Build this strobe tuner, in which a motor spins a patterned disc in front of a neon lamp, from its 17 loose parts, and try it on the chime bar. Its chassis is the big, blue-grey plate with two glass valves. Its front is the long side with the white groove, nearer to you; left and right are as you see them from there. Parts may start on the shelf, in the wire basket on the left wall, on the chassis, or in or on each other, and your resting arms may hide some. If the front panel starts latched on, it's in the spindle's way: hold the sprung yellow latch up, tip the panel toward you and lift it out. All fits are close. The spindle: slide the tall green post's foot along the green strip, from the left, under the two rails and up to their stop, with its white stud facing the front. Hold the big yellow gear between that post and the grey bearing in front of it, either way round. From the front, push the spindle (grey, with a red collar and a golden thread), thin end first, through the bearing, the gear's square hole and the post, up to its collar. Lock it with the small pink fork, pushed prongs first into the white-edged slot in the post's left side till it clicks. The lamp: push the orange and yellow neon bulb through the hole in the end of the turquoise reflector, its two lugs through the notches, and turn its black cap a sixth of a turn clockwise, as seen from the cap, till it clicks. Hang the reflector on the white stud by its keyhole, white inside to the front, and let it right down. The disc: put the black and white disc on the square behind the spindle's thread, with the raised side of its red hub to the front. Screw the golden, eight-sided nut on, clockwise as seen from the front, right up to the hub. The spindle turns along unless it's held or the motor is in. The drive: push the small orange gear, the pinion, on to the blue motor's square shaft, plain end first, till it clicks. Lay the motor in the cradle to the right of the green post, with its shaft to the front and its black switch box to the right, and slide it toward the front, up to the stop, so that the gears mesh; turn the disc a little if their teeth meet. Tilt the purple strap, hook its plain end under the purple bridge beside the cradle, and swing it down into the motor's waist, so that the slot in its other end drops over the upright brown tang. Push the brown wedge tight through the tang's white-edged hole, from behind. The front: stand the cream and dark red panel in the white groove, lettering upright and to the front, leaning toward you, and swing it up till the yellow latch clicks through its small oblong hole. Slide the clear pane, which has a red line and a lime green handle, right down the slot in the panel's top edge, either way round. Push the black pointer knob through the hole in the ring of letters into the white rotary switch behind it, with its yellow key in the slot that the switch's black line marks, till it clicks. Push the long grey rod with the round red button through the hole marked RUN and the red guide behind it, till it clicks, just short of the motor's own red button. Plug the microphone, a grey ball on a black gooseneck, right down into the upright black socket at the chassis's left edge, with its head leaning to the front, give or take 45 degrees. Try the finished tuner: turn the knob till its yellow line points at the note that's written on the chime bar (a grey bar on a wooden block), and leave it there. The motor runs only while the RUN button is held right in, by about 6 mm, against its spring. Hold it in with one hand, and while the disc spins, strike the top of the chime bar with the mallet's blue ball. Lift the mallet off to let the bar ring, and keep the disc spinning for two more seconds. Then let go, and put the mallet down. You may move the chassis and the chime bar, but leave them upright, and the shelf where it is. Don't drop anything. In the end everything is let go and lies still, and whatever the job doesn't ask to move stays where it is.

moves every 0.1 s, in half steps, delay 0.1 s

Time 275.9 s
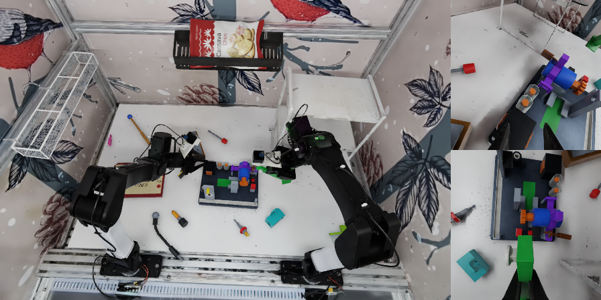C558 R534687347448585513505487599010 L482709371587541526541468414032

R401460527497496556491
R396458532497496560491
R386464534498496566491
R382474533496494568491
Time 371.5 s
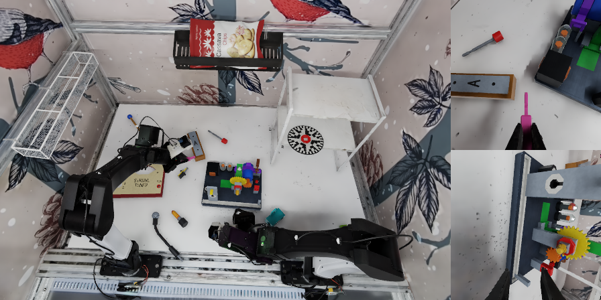C558 R512714319483564575496424565031 L466710371566570528534506406009

R491478511510502501500 L577532444480536499492
R496490506506502500500 L577532442480536499492
R498496502 L575532442480536499492
L577530442480536501492
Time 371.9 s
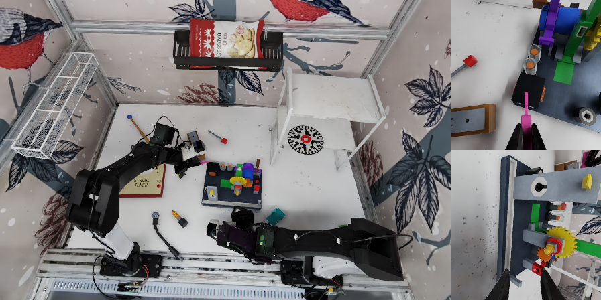C558 R511711320483561577497421561031 L478710367569570518518507402009

L573528444480534501492
L563528446478532503492
L549532451478526503492
L538534456478520503492
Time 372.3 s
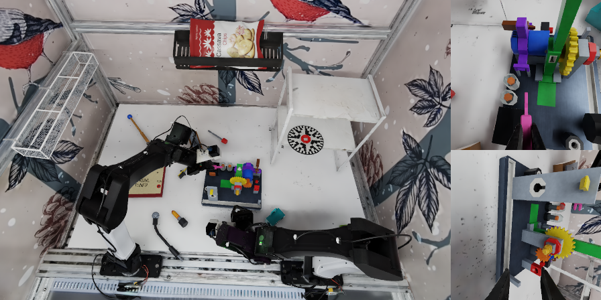C558 R511711321483561578497421561031 L491709362571570506501507400009

L530536458478514503492
L524534465478512503492
L520532467478510503492
L516532471478508503492
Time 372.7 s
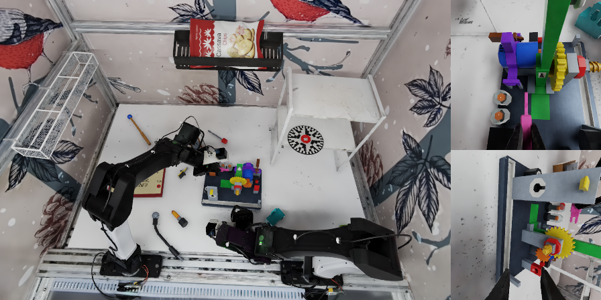C558 R511711321483560578497421561031 L496709360572570501495507400009

L514534469478506505492
L514536469478506505492
L514536469478506505492
L509536473478504505492
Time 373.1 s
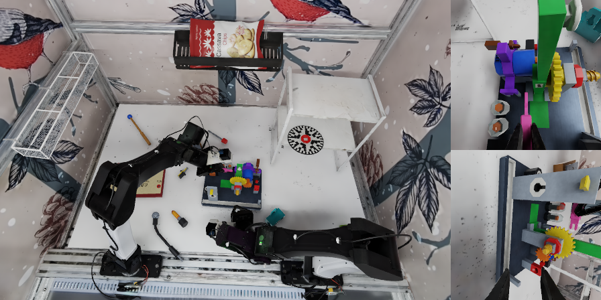C558 R511711321483561578497421561031 L500708359572570499492507401009

L503536476478502505492
L499536476478502505492
L497536478478502505492
L497536478478502505492
L497536478478502505492
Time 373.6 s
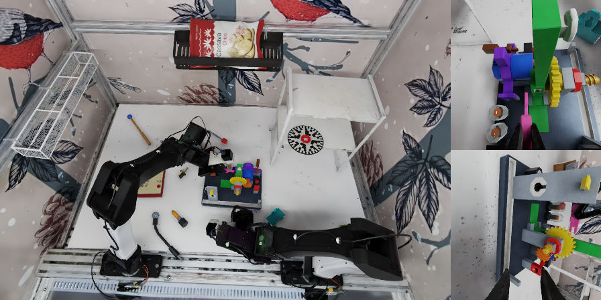C558 R511711321484561578497421561031 L501708359572569499491508401009

L495536476478502505492
L495532478480500505492
L497518482486500503492
L497508488492500500492
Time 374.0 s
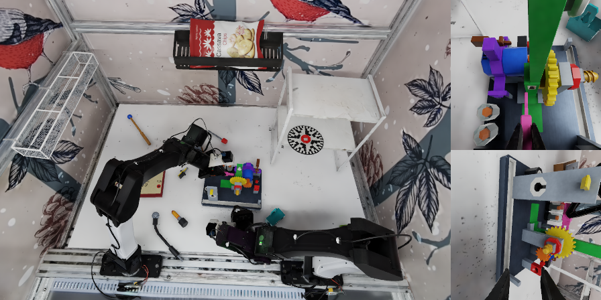C558 R511711321484561578497421561031 L500712356570571493490500400009

L500504492
L500504496
L498504498
L498506498
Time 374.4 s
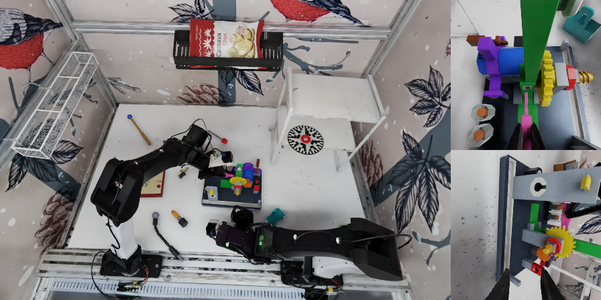C558 R511711320483561578497421561031 L501712356571570492490498401009

L498504498
L498504498
L498504498
L498504500
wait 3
L506500500
L510500499
L514500499500500498492
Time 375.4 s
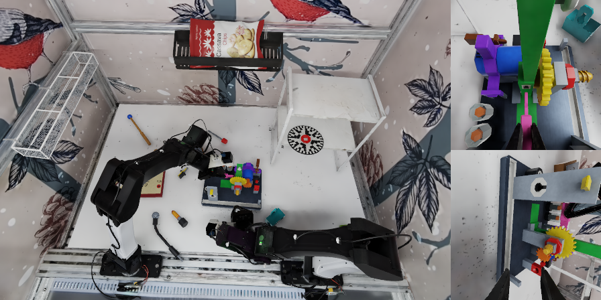C558 R511711320483561578497421561031 L501713355570571491490497401009

L516500501
L514498505
L510494505
L506494508
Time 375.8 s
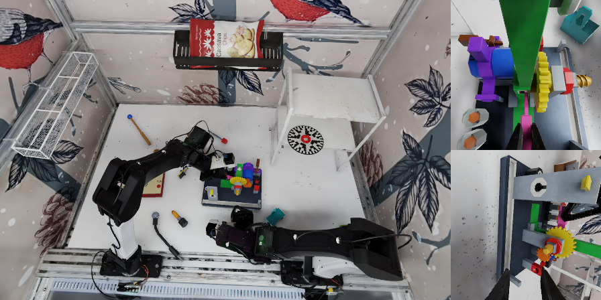C558 R511711320483561578497421561031 L502714354570571490490496401009

L506492508
L506492508
L506492508
L506492508
L504494506
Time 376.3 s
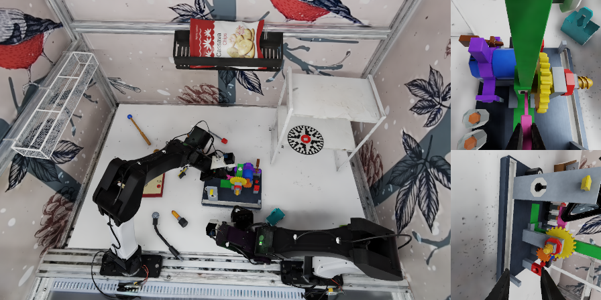C558 R511711320483561578497421561031 L502714354570570490490496401009

L504494506
L504494506
L504494506
L504494506
L504494506
L504494506
L504494506
L504494506
L504494506
L504496506
L506494506
L508492506
L508494504
L506494500
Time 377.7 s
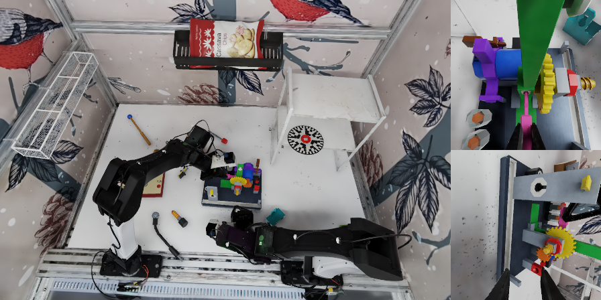C558 R511711320483561578497421561031 L502713355570571491491497400009

L506496498
L506496498
L506496498
L506496498
L506496498
L506496498
L506496498
L506496500
L506496500
L506496500
L506496500
L506496500
L506496500
L506496498
L508496498
L508496498
L508496498
L508496498
L508496498
L508496498
L508496498
L508496498
L506496498
L508496498
L508496498
L508496498
L508496498
L508496498
L508496498
L508496498
L498498500
L490500503500500500492
L488500503
L486498503
L484496501502502498492
L484496501
L484496501
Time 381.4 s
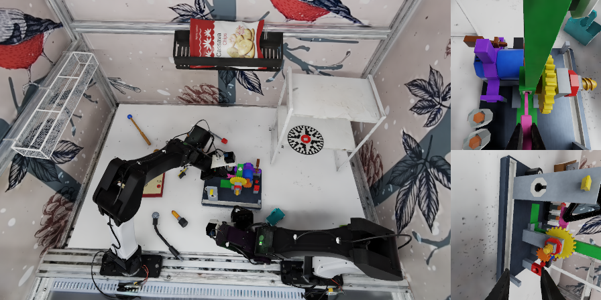C558 R511711320483561578497421561031 L502713355570571492491497400009

L484496501
L484496501
L492496496
L492500492
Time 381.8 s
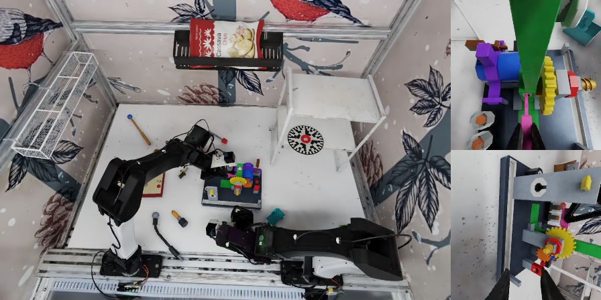C558 R511711320483561578497421561031 L503712356572569491489499401009

L494502492
L496502492
L498502492
L498502496
L500502496
L502502496
L500502496
L500502496
hold
L500502496
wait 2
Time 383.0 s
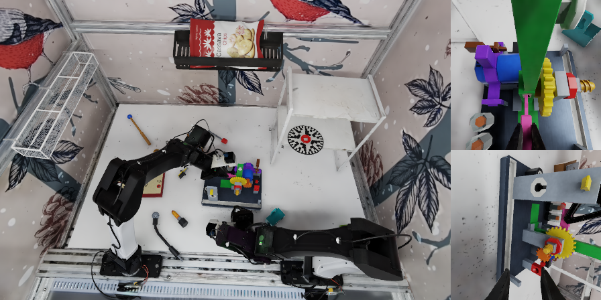C558 R511711320483561578497421561031 L503712355572569491489498401009

hold
hold
L496502498
L494502500
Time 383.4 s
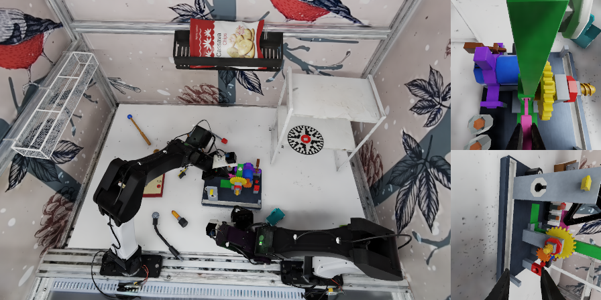C558 R511711320483561578497421561031 L504712355571570491490498401009

L494502500
L494502500
L494502500
L498502500
L504502500498498502492
L512502499
L518502501
L524502501
L526502499
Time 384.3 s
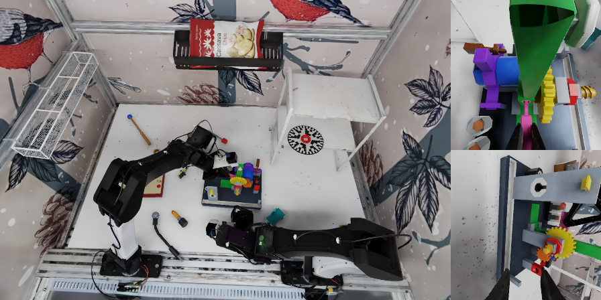C558 R511711320483561578497421561031 L505712355571570492491498400009

L528502500
L530502500
L528502498
L526502499498504498492
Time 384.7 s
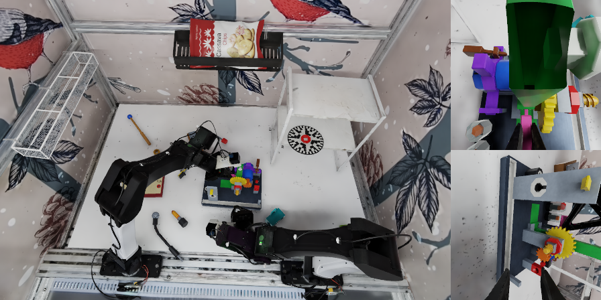C558 R511711320483561578497421561031 L507712355570571493492498400009

L522502499498504498492
L520502499498506496492
L518502499498504496492
L516502499496504496492
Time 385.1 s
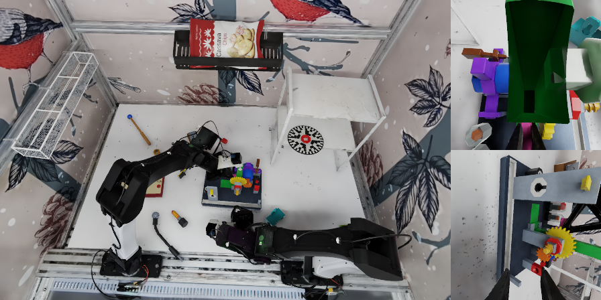C558 R511711320483561578497421561031 L508712354570571493492498400009

L510502501
L504502502
L502502502
hold
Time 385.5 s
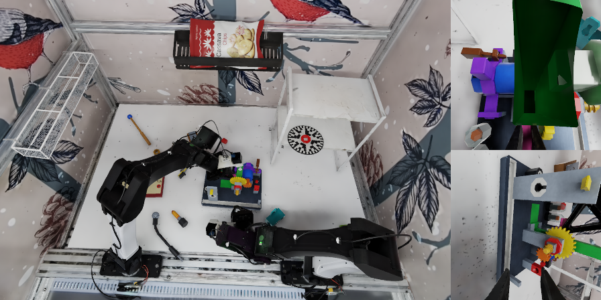C558 R511711320483561578497421561031 L508712355569572492492497400009

L502502502
L502502502
L502502502
hold
hold
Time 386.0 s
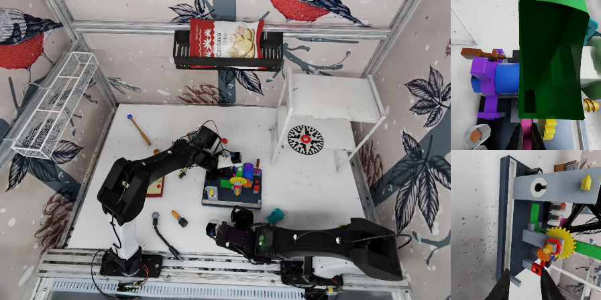C558 R511711320483561578497421561031 L508712355570570491491496400009

hold
hold
hold
R522504505488492495535
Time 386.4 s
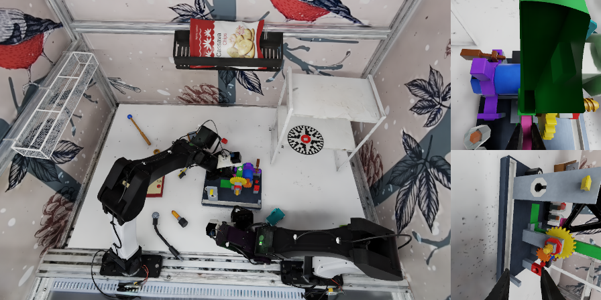C558 R511711320483561578497421561031 L508712355571570491491496401009

R546506507475484491535 L500500500
R569508508465476486518 L500500500500500502514
R578518502459468480500 L500500500500500502507
R576530490453460475500 L490492501
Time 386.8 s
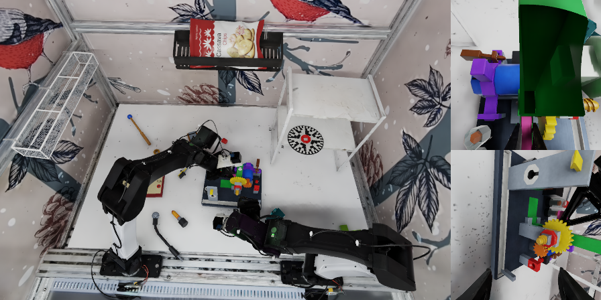C558 R519707325479568570496428569066 L509711355572569491489498401019

R573536482450456473500 L470492498496498506500
R569534476448454473500 L458488496494496508500
R563524475449452479500 L450478497494496508500
R557514477449450483500 L454480495494496508500
